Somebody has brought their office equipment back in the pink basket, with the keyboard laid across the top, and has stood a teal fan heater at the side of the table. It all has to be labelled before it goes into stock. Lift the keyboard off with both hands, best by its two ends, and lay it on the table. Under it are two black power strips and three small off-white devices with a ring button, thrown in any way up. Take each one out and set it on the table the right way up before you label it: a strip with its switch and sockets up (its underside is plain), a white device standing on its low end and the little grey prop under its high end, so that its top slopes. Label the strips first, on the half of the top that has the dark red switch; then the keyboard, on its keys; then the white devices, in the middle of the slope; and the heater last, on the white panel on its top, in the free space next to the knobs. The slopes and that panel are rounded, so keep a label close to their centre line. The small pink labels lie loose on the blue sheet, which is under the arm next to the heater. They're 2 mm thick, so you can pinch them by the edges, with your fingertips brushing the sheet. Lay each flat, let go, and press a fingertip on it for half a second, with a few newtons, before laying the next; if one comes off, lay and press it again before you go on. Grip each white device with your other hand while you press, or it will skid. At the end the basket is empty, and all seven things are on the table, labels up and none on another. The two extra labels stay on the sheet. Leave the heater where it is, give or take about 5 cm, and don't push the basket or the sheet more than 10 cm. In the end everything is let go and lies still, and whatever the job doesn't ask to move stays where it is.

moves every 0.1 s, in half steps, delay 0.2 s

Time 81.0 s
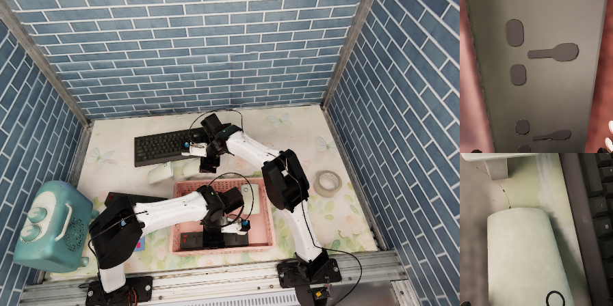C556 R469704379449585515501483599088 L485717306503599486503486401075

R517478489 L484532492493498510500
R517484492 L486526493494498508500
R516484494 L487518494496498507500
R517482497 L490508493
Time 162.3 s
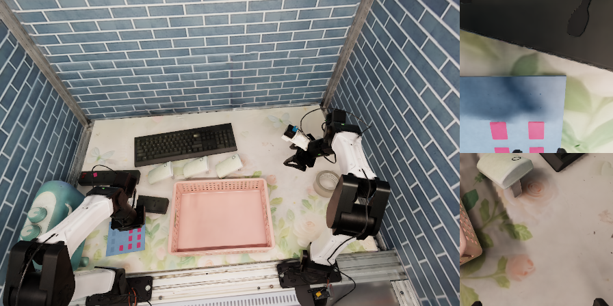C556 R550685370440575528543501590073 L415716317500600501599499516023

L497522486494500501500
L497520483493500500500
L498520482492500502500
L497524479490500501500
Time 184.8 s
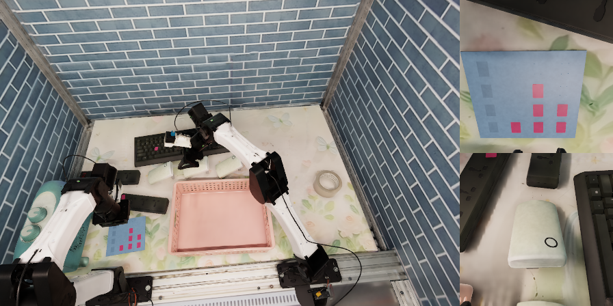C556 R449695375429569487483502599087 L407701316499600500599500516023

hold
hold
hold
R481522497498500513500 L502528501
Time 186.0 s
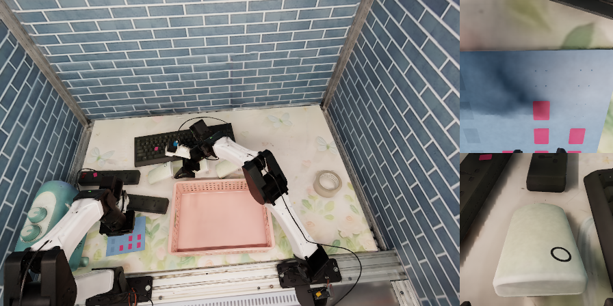C556 R442709373419556483484505598087 L407716312500600496599501515023

R473524494 L502508523507498500500
R477524495 L502506516
R477514495 L502504511
R476508496 L503504507
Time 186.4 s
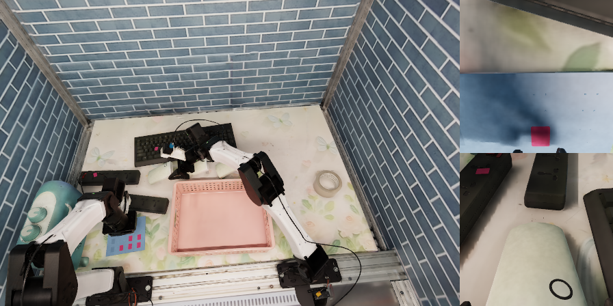C556 R436711373416552483483503598087 L407720314500600499599501515023

R479506496 L502504504
R483504496 L501508503
R488502500 L501514503
R490500501 L500518500
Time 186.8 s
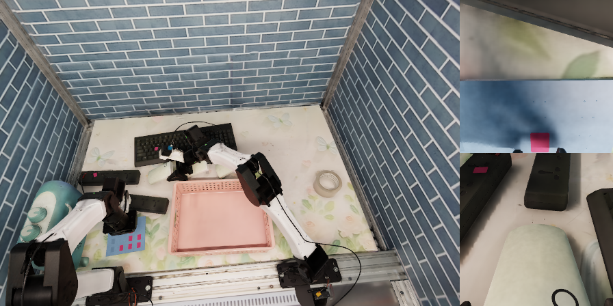C556 R434713372416551483482503598087 L407720315500600499599500516023

R491500499 L501520498
R493500500 L500514500
R494502498 L502508501
R496502499 L501508498
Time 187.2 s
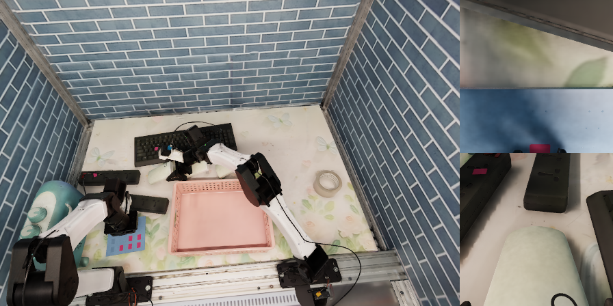C556 R434713372415551483482502598087 L407722315500600499599500516023

R497504501 L501508498
R501504503 L499508497
R502504504 L501508498
R502502504 L501508498
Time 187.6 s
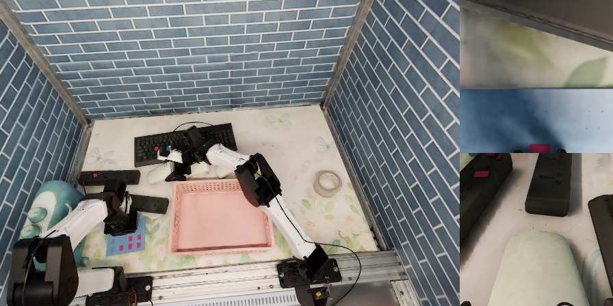C556 R433712372415550483482502598087 L407722315500600499599500516023

R502502501 L501508498
L499508497
L501506498
L501506498
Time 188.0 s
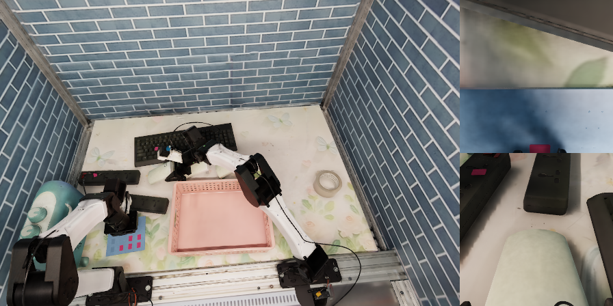C556 R433713372415551484482501598087 L407722315500600499599500516023

L501506498
L499508497
L499506497498500499485
L499504497498500499485
L501504496497500501492
L501502496
L501502496
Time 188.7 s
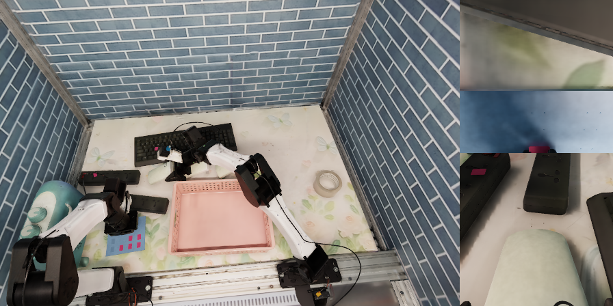C556 R433713372415551484482501598087 L407722315500600500599500516011

L499502494
R500500500498500499470 L499488497
R502500501498500499470 L499476497
R500500500498500499484 L501446503
R500500500500500500494 L501418510
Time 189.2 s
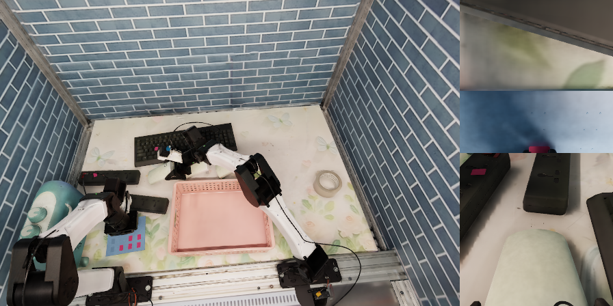C556 R433713372415551484482501598074 L407722315500600500599500516011

R500500500500500500493 L500406514
R502500501500500500493 L503414531503502495500
L509426542500504488500
L513436557501508484500
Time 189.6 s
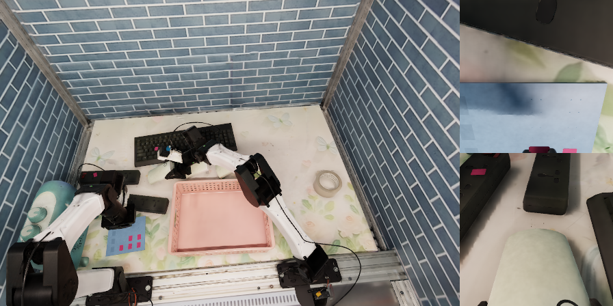C556 R433713372415551484482501598065 L407713319500600500599500517011

L515448568502510479500
L515456572503512478500
L516458578504512476500
L516458580505514474500
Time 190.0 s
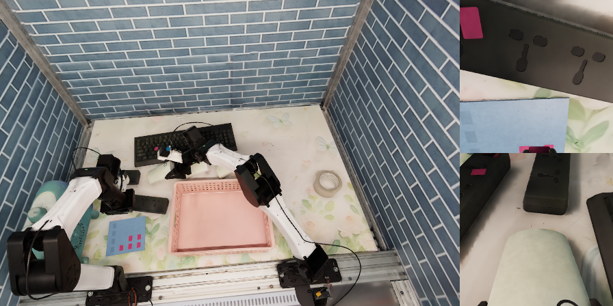C556 R433713372415551484482501598065 L408706329507600502599493515011

L518456581506514473500
L519456580509514472500
L520456578509514472500
L520456578507514471500
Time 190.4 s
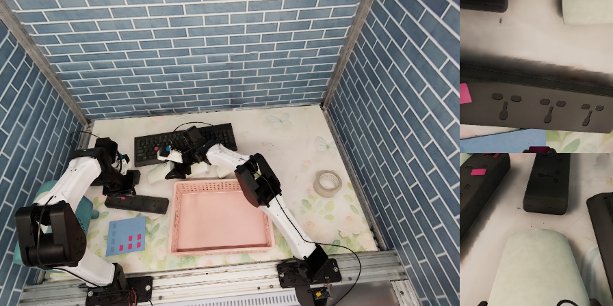C556 R433713372415551484482501598065 L410702343519598504598481511011

L521456574506514473500
L516464552504512479500
L516468537503510481500
L515468529502510482500
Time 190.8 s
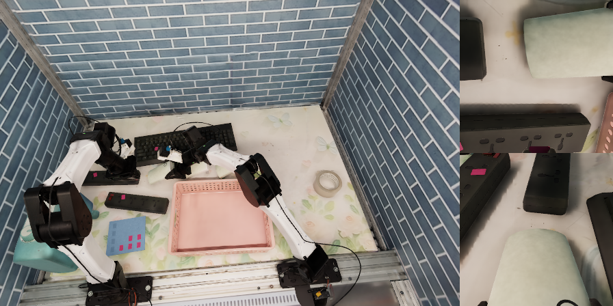C556 R433713372415551484482501598065 L412698357530595507595469506011

L512468532503508485500
L509472530504508486500
L507474522503508488500
L506476516502506489500
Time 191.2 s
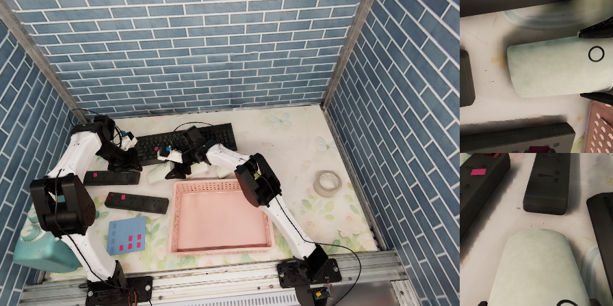C556 R433713372415551484482501598065 L414696364537593507593463503011

L506476516502506489500
L507476514502506489500
L505476515504506491500
L506478513503506492500
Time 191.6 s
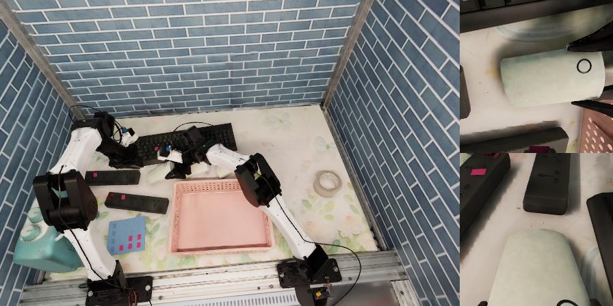C556 R433713372415551484482501598065 L414695367540591507591459502011

L504480508503504492500
L502482504502504494500
L503482499501504496500
L502484501502504497500
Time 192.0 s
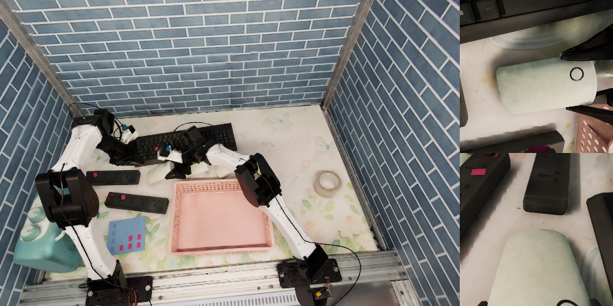C556 R433713372415551484482501598065 L415694369542590507590457501011

L502484501502504497500
L500484500502504497500
L500486500
L501492498
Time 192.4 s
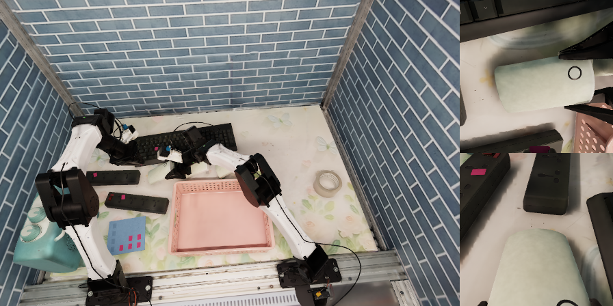C556 R433713372415551484482501598065 L415693369543590507590457501011

hold
hold
hold
hold
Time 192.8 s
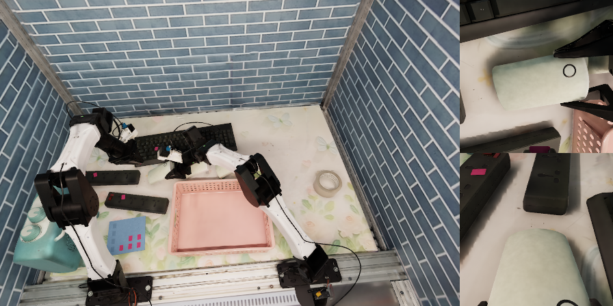C556 R433713372415551484482501598065 L415692369544589507590456500011

hold
L515526503
L528552504500498500500
L527552503
L532554506
L529548514506494502500
L527550513504492501500
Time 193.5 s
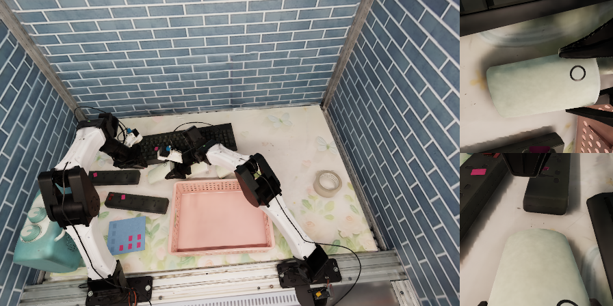C556 R433713372415551484482501598065 L418698368545589504589455500011

L526544512504494501500
L519532515506494502500
L516530513504494501500
L513528509
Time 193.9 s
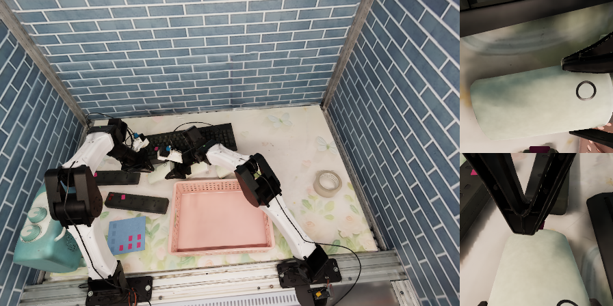C556 R433713372415551484482501598065 L422705369545589505589455500011

L510522507
L508516503
L506514499
L505512496
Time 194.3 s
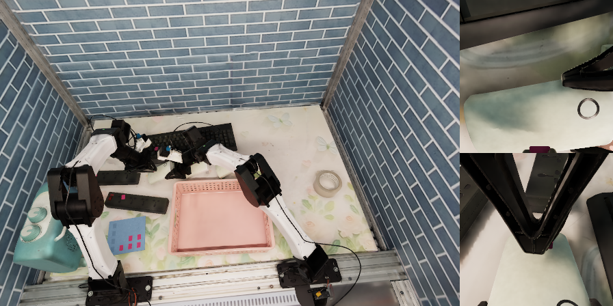C556 R433713372415551484482501598065 L423708370545589507589455500011

L508516496
L509520497
L509520497
L507520500
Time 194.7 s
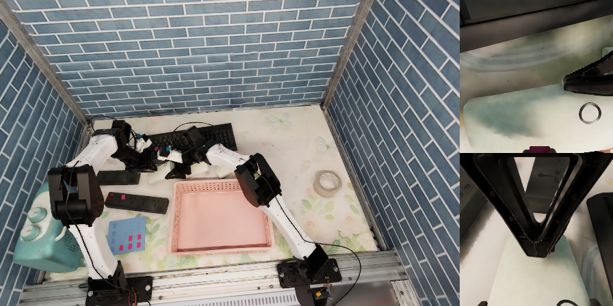C556 R433713372415551484482501598065 L423709370545589508589455501011

L507520500
L509520501
L507518500
L506514499
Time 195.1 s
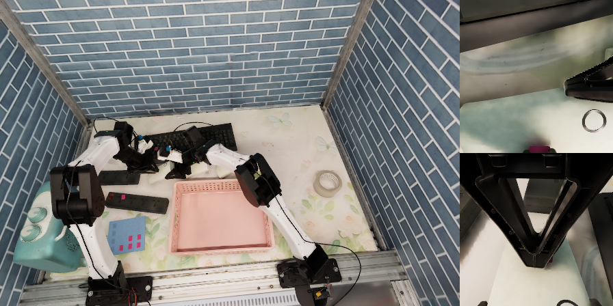C556 R433713372415551484482501598065 L424710370545589508589455501011

L503512499
L504512498
L504512498
L503512499
L504512498
L501512498
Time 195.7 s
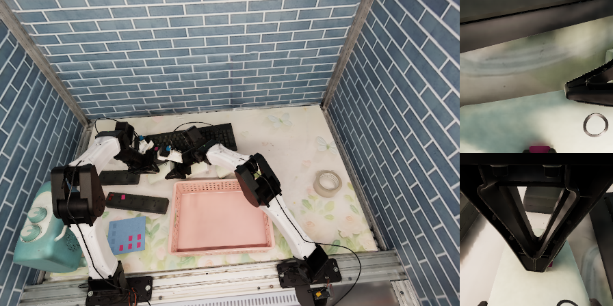C556 R433713372415551484482501598065 L425711371545589508589455502011

L501512498
L501512498
L501512498
L502512497
L501510498
L498506496501502503513
L496502495499502504513
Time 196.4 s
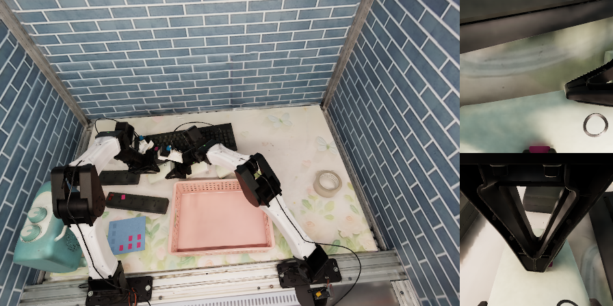C556 R433713372415551484482502598065 L425711371545589508589454502011

L495502497499502504509
L491506496498500506500
L482488495498500506500
L474472495499500509500
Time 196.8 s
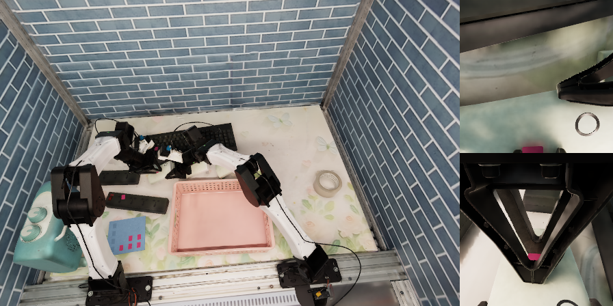C556 R433713372415551484482502598065 L426710371547588508588452502023

L468456494499500509500
L466440497500502507500
L471444500503502507500
L475458498504502505500
L471480493502502508500
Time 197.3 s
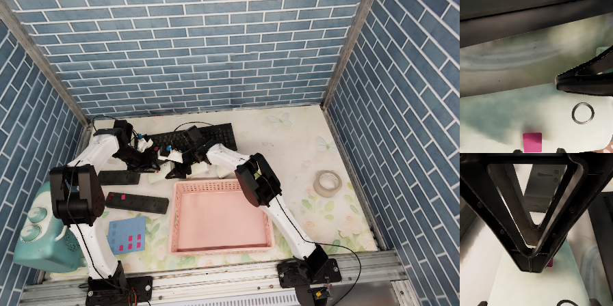C556 R433713372415551484482502598065 L425707371546588507589454502023

L461488494501502513500
L462486496504502512500
L474494500503500509500
L487500501503502507500
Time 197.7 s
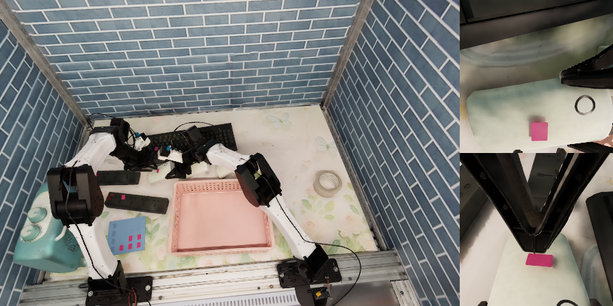C556 R433713372415551484482502598065 L422706371544589507589455502023

L496506499503502507500
L494504498501502506500
L493506500
L496506502
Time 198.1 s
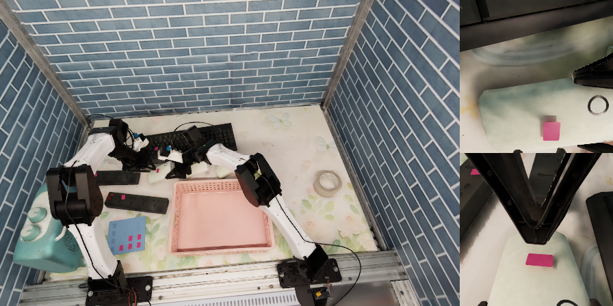C556 R433713372415551484482502598065 L421708370543590507590457503023

L499510502
L500514500
L499510502
L494506501
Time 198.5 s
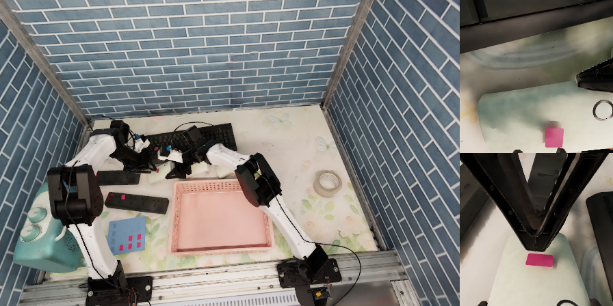C556 R433713372415551484482502598065 L421709370543590507590457502023

L492500502
L491498499
L491498499
L491498499
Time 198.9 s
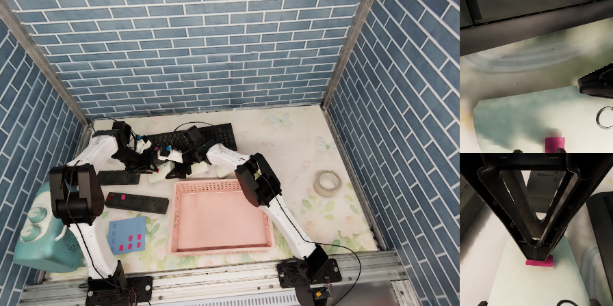C556 R433713372415551484482502598065 L422710371543590507590457501023

L494498498
L494496498
L496496499
L497496501
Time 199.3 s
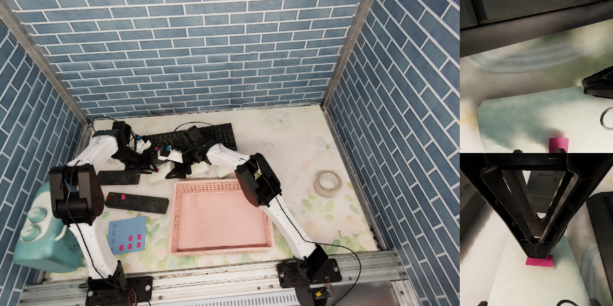C556 R433713372415551484482502598065 L421711371542591507591458501023

L499494502
L501494503
L501494503
L501494503
L501494503
L501494503
L501496503
L501496503
hold
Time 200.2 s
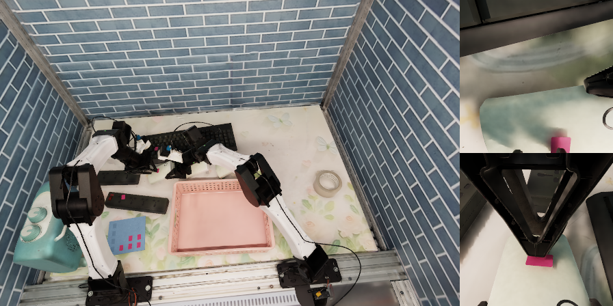C556 R433713372415551484482502598065 L421711371541591507591459502023

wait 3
L504506501
L506512502
L506512502
L508518496
L510522492496500499500
L508524491
L509526487493502500500
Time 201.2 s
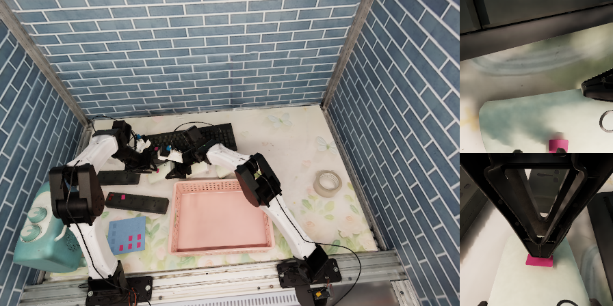C556 R433713372415551484482502598065 L422711371541591508591459502023

L508532484492502502500
L505532484490502501500
L505532484492502502500
L503530485493502500500
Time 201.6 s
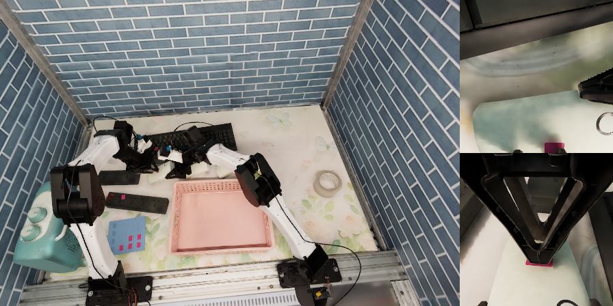C556 R433713372415551484482501598065 L423711371541591508591459501023

L503530485493502500500
L503530485493502500500
L503530485493500500500
L503528485492500502500
L502528487492500502500
L502528487492502502500
L502528487492502502500
